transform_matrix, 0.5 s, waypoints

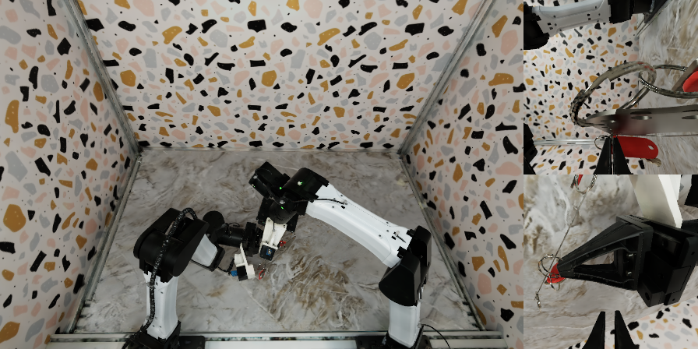R 277 32 189, 21 20 -96, 25 94 25, 9. L 241 15 137, -22 -98 3, 4 -4 -100, 2. Camera -115 75 875, 64 -2 -77, -1 -100 2
right matrix: -0.945 0.248 0.213 0.277 0.290 0.937 0.197 0.032 -0.150 0.248 -0.957 0.189; gripper: 0.009
left matrix: -0.976 0.045 -0.215 0.241 0.213 -0.042 -0.976 0.015 -0.053 -0.998 0.031 0.137; gripper: 0.002

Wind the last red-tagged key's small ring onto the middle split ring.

right matrix: -0.962 0.249 0.109 0.249 0.256 0.966 0.048 -0.001 -0.094 0.074 -0.993 0.181
left matrix: -0.974 0.031 -0.223 0.239 0.222 -0.037 -0.974 0.014 -0.038 -0.999 0.029 0.136; gripper: 0.000
